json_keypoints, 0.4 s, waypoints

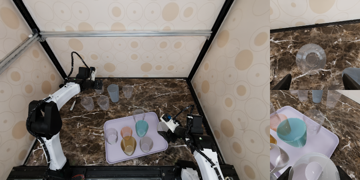R 209 -224 147, 52 57 -63, 76 -65 4, 72. L 548 224 143, 68 -10 -73, -14 -99 0, 92. Camera -61 -58 798, 64 -1 -77, -1 -100 1
{"right": {"points": [146.6, -293.0, 222.8, 173.9, -194.2, 145.2, 244.3, -254.0, 148.9]}, "left": {"points": [466.6, 235.7, 230.7, 540.0, 168.3, 143.6, 556.1, 279.1, 143.4]}}

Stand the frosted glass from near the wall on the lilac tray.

{"right": {"points": [109.6, -292.6, 201.2, 130.0, -191.9, 125.2, 200.0, -244.5, 124.9]}, "left": {"points": [490.1, 243.7, 227.3, 566.0, 176.8, 141.5, 580.0, 289.2, 141.0]}}
